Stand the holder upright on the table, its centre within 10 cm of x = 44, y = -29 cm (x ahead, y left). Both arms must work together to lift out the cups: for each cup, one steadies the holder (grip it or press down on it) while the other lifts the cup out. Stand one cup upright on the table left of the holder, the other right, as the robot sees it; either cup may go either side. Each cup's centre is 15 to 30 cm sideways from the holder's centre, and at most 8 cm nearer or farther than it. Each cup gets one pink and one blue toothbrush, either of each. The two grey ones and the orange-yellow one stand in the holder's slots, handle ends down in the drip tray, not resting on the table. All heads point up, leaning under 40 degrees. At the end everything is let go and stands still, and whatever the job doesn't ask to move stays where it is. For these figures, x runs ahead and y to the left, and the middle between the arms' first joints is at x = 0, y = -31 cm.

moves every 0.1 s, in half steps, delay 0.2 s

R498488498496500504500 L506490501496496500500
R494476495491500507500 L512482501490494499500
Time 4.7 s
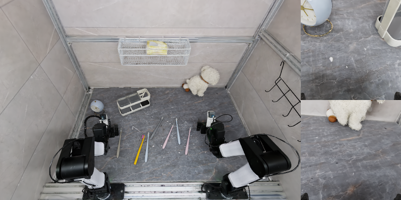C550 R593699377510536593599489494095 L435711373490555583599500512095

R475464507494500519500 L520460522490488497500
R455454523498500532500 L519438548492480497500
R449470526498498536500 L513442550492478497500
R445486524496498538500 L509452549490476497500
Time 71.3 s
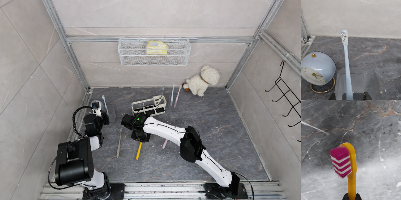C550 R491710349500599516597503477009 L431686386499530595600497502026

R514392558546484501493 L535556441452500499500
R514392558544484503493 L532552445454500501500
R511386564548484505493 L530546447456498501500
R512380572549486508493 L528536449458496501500
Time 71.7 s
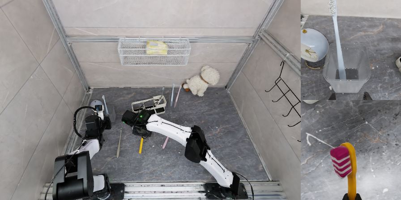C550 R494700355501595532599504486009 L436692377501547588600496501026

R512384574547488507493 L527526455462496502500
R512380576549488508493 L527522455464496502500
R512380576549488508493 L527522453462496502500
R513382568547488507493 L525522455464496502500
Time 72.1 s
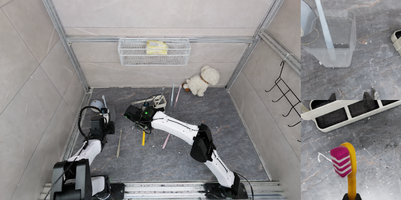C550 R496690364498588547600506494009 L442699370502564577600497500026

R512376570549488508493 L523518456464496502500
R512370572553488508493 L523518456462496502500
R511372568551488510493 L521516458464496502500
R512368570553488510493 L521518458462496502500
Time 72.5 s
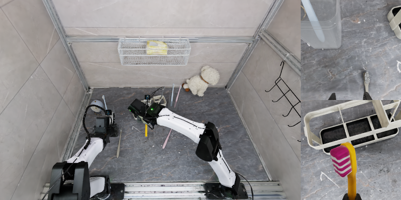C550 R498681373495580560600505502009 L448703364503576565600497499026

R512364572553488512493 L517522456457496503500
R511364568553490512493 L515520457459496504500
R510364572553490512493 L512516461457496503500
R512364574555488512493 L511514459457496503500
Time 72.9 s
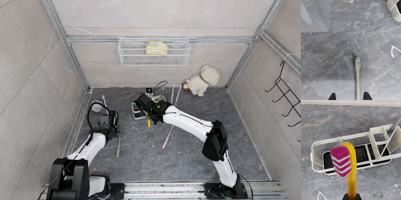C550 R501674382491570571600504509009 L451705360504584554600497498026

R514368570555488514493 L510512463459498504500
R520376575557488514493 L510508465459498504500
R519376579561486517493 L510506469457500503500
R511382566557486516493 L507502473461500504500
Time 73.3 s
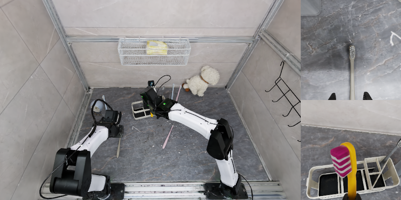C550 R504665394486555582599500516009 L454707357504593537600496498026

R509396561559486517493 L505498476473500503500
R506402555559484517493 L503496476484498502500
R504410541553484516493 L500496480490498501500
R504414535551486516493 L502494486492498501500
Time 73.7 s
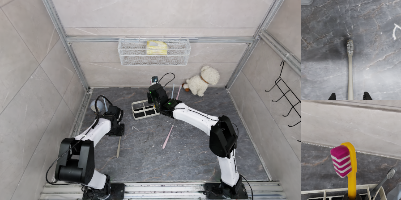C550 R509663406482540590598496521009 L455708356503597524600498499026

R499420526548486517493 L502494486492498501500
R498434520545488515493 L499494488492498501500
R496442516539488512493 L499494488492500501500
R495446511533490512493 L499494488492500501500
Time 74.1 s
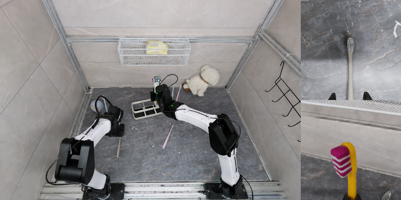C550 R511662413477526594597494525009 L455708355503597524600498499026

R495458509525494511493 L501496488494500501500
R495470509519496510493 L501498490
R497476510515496508493 L501500492
R501480512511496507493
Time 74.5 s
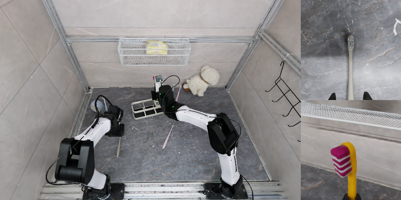C550 R512659415474516595596493527009 L455707355502598522600498499026

R501478510511496507493
R497472506511498509493
R494466501513498510493
R492464499513496510493
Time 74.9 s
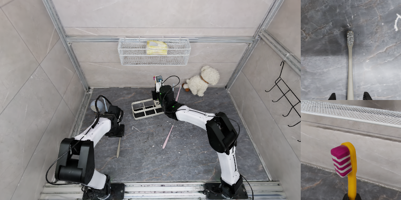C550 R513661417474516595596492527009 L455708353502598520600498499026

R492460499513496510493
R492460497513496510493
R494464497513498510493
R496470498511498507493
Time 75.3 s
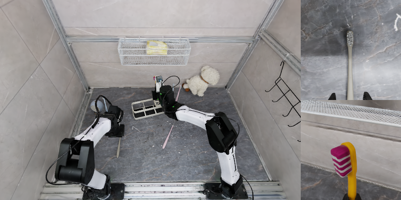C550 R512661418474516595596492528009 L455708353502598520600498499026

R496478498508498505493
R498488498
R498496498
hold
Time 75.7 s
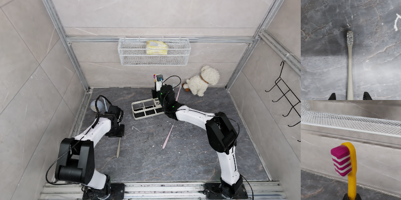C550 R512657418472510596596494528009 L455708353502598520600498499026

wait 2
R500510500496500500493 L500520504494498501500
R498520502496500498493 L501540506486498502500
R496534504494500497493 L501562506477498504500
R493550507492500495493 L500572502473496503500
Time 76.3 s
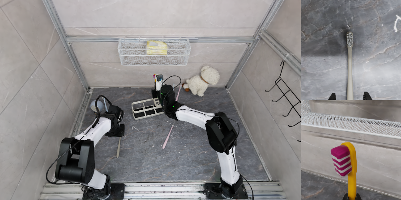C550 R512657418472509596596494528009 L455708354502598519600498499026

R497574506494500495493 L498562500477496504500
R500596502496500498493 L498552500482496502500
R502612498 L498536500486498502500
R504612496 L498528498488498501500
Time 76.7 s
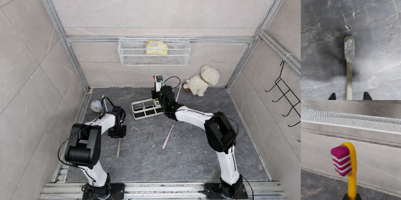C550 R512661418472510595596494529009 L456719355500600506600500500026

R504592496498502500493 L498518496492498501500
R504572498 L497512492494498501500
R504550500 L497508490494498501500
R504544498502500502493 L497508488494500501500
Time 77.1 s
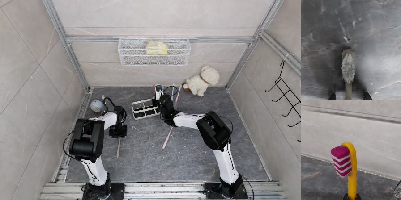C550 R512677417472514595595492529009 L456722356500600503600500501026

R502536498 L497508488494500501500
R502528500 L495508487494500501500
R502522502 L496508485494500501474
R502520502 L496508485492500501474
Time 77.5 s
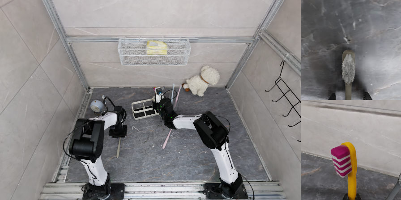C550 R513683416472513595595493529009 L456722356500600503600500501026

R502522502496502500519 L498478486500500500491
R504524502496502498519 L497448488506502499495
R504522502496502498515 L499448488506502499495
R505512491 L509426505519502496495
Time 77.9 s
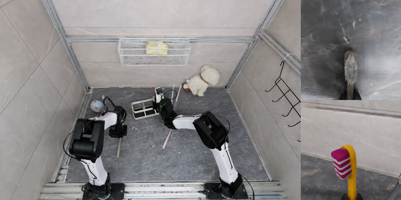C550 R513683416472512595595493529019 L456722356500600502600500501006

R508498479 L518418518527504495495
R512486469498502500500 L527404527535504494495
R511470475 L525418529531504493495
R520466462494504501500 L530420538533502494495
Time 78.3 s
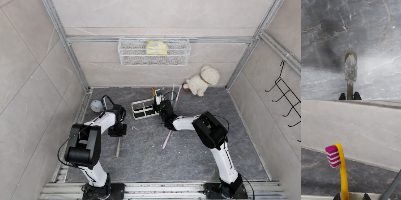C550 R514687415472515595595492529026 L457714355501600508600499500006

R524464446492504501500 L536424542533502494495
R530462433488504501500 L545416547537504492495
R522456444492504503500 L537422544535502492495
R535454454489504505500 L538418553539500492495
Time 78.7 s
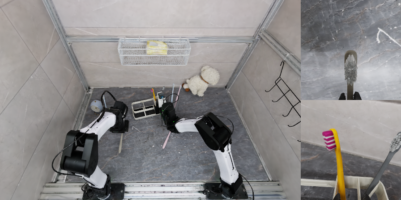C550 R518689409473520594595491529026 L462705359504598520600497497006

R551460455486506502500 L542416559541500493495
R568470451480506500500 L551410564545502493495
R555470460484504502500 L542416559541500493495
R562470467484506502500 L539410561543500493495
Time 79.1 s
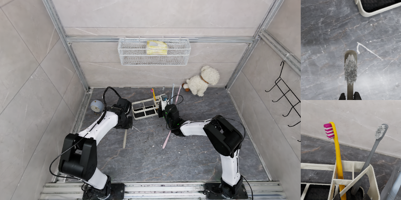C550 R523686401474526593595492529026 L469698364507595531600495493006

R570478468482506502500 L541406563545500491495
R579482459478504500500 L549398566549502491495
R564480465482504500500 L542408559545500491495
R562476465482502500500 L542404559545500491495
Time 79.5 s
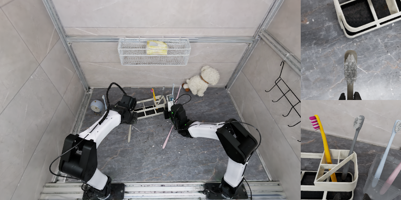C550 R532684396477534591596494527026 L476691371510590543599493490006

R565482461480502500500 L543398561547500489495
R578488454476504497500 L551390566551500490495
R565486461480504500500 L542400559546500489495
R561486459480502500500 L541402561546500489495
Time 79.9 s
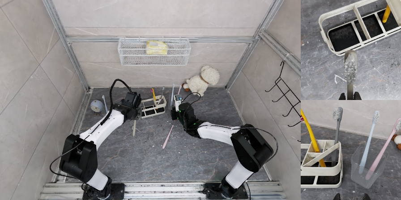C550 R543682391479542588597495526026 L483683377514582555599493486006

R565492455478502500500 L543402561546500489495
R578494448474502497500 L553396566549502489495
R563492457480502498500 L546408557544502489495
R559492454480502498500 L546406557544500489495
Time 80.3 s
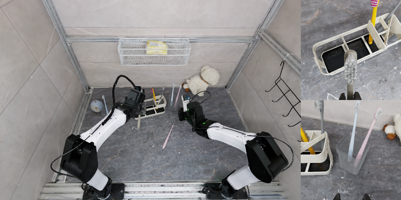C550 R553680387481549585597497524026 L490674384518573567598492483006

R562498451478500498500 L546404559546500489495
R574498446474500497500 L557394565549502489495
R562492453478500498500 L546402555545502491495
R558492450478498496500 L550404560547502489495
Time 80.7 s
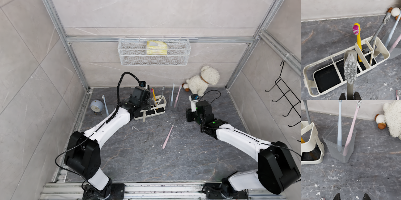C550 R563679382483556581598499521026 L498667390521562575598491480006

R558492448478498496500 L553406562549502489495
R572484446478500496500 L565406568552502488495
R555476456484498498500 L552412554546502489495
R555470456484498498500 L549422552548502487495
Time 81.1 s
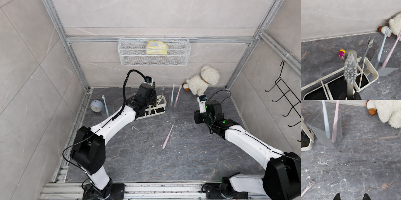C550 R574679377486565575598500519026 L506661398524551583597492476006

R555468458484498498500 L547428551552502486495
R563466457484500498500 L550434554554504484495
R542468462490498499500 L540442539546502487495
R532470463488496499500 L531450530544502487495
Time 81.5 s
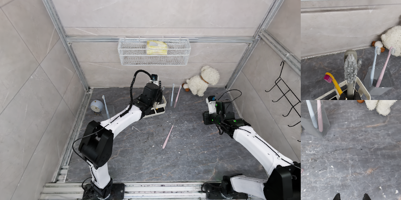C550 R585678372489571569599500515026 L515659405528537588596493472006

R528474465488496499500 L523452525544502489495
R534470470488500499500 L522462523542502489495
R527472471490500499500 L520472518535502492495
R519476472490498499500 L517472512531502491495
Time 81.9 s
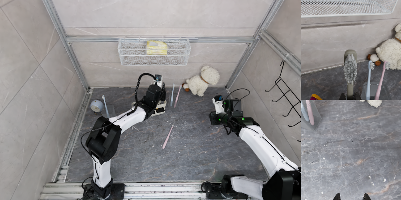C550 R592676369491576565599501513026 L520658410531524592595494469006

R515478475490498499500 L513464510527502493495
R515478477490500499500 L511464507523500493495
R514478481488500499500 L509468505519500494495
R514482481486500498500 L511472507517500494495
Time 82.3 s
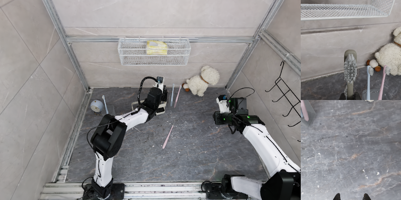C550 R596674367492578562599501512026 L523660413533516593595496468006

R516486482486500498500 L511470507517500494495
R510488479490500499500 L507464507517500494495
R504488480492500501500 L506456505517500494495
R500488484 L504448502517500492495
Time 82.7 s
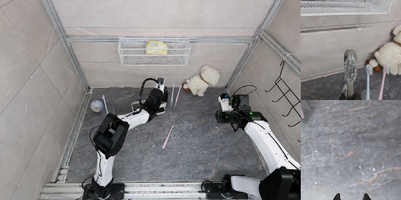C550 R599673367494581558599500510026 L524663414533516593594496467006

R500484486 L504446502519500492495
R499484488 L504446502517500492495
R499484488 L502446502517500492495
R499484490 L502452502515500494495
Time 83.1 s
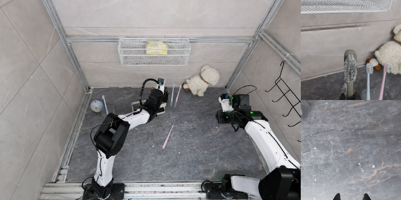C550 R599673366494583556600501510026 L525663414533516593594496467006

R499488492 L502462500513500495495
R499492494 L500474500508500497495
R498492496 L498486498
R500492500 L498492498
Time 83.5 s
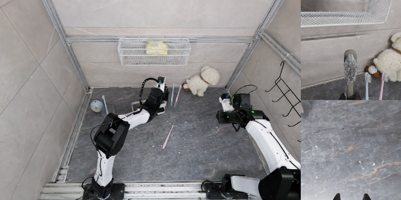C550 R599672365493584554599501510026 L525658415534510594594496467006

R500496500 L498496498
hold
hold
hold
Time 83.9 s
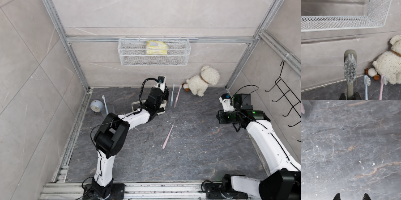C550 R599671364493583555599501510026 L525657415534508594594496467006

L500508500498500502495
L500516502496500502495
L504532504494500503495
L505546509494498503495
L506572505494498503495
L506596501496500502495
L504620496494500501495
L501636492494500503495
L501604494494500503495
L499588494
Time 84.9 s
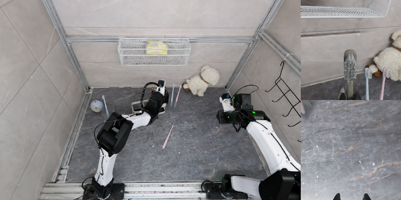C550 R599671364493583555599501510026 L526667415533508594594496467006

L499574494
L499576494496500502495
L497586492494500503495
L497572492491500505495
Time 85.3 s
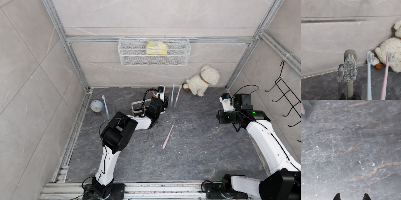C550 R599671365493583556599501510026 L526676414533508594594496467006

L497556494492500503495
L496544496494500503495
L496542496494500503495
L496542496494500503521
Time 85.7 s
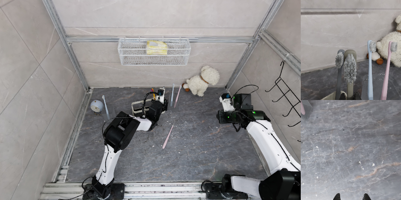C550 R599671365493583556599501510026 L526681413533509594594497467006

L496544496492500503521
L490538479491500505516
L484522460489500505500
L479512437481500508500
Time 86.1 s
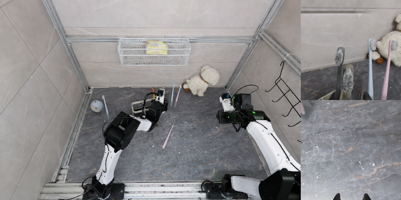C550 R599671365493583556599501510026 L526682413533509594594497467026

L478488425473502509500
L485494420462502514500
L493502423456502517500
L502524424449502521500
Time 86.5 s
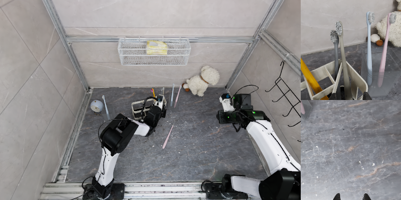C550 R599671365493583555599501510026 L523689403533523592594499466026

L507548422443502524500
L508554426441502526500
L510542431443500524500
L510528431445500522500
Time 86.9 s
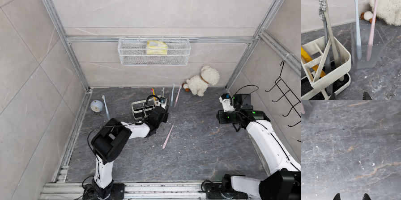C550 R599671365493583555599501510026 L525693391533546583593500463026

L510526429445502520500
L510530425443504522500
L509540422441504524500
L507548422439504525500
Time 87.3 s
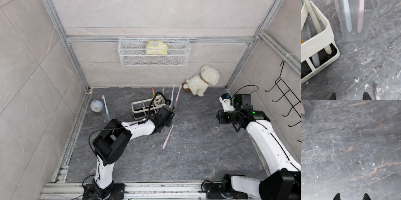C550 R599671365493583555599501510026 L529697382528567569592501462026

L500556424439504527500
L491546437451502523500
L490534445453502521500
L492524449456502519500
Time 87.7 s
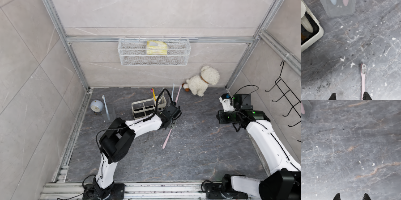C550 R599671365493583555599501510026 L533702374523583550591500459026

L497516457460502516500
L493516457460502516500
L491516455458502517500
L493514459458502519500
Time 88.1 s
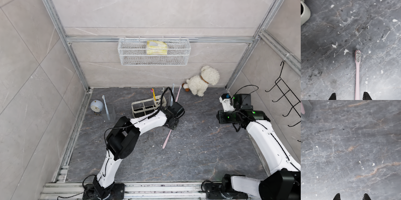C550 R599671365493583555599501510026 L535705370518591537591499458026

L492512463456504519500
L490512463453504521500
L484510464458502517500
L476508461468502517500
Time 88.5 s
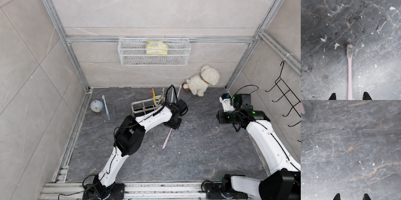C550 R599671365493583555599501510026 L538706368513597521590498456026

L466504462476500513500
L469498470483500510500
L476496479487500507500
L480494484489500507500
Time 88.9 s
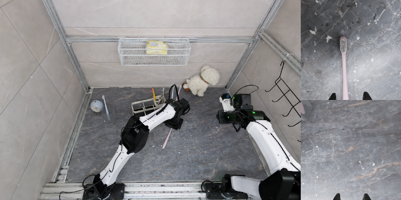C550 R599671365493583555599501510026 L538708365509599511589497455026

L483494488491500505500
L489494493494500503500
L492500495
L496502496
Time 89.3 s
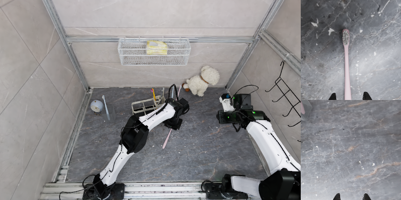C550 R599671365493583555599501510026 L537707364507599508590497456026

hold
hold
hold
hold
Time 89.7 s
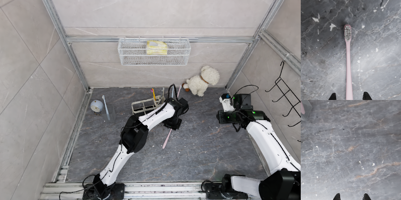C550 R599671365493583555599501510026 L536707363506600506590497456026

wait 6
L502520504500500502500
L503540506498500504500
L503562508495498508500
L503572508493498507500
L501562508493498507500
L499550506493498505500
L501530508
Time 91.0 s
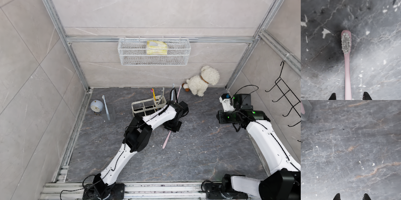C550 R599671365493583555599501510026 L536717364502600502590499456026

L497520506
L497510506
L498506504
L496506504
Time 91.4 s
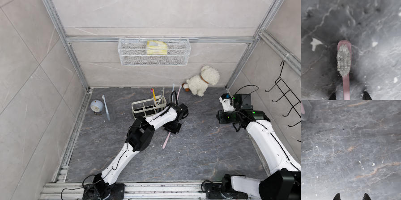C550 R599671365493583555599501510026 L537723364500600500590500456026

L496506504
L496506504
L496506504
L494506503500498502475
L494506503500498502475
L496476504506498501491
L499444506512496497495
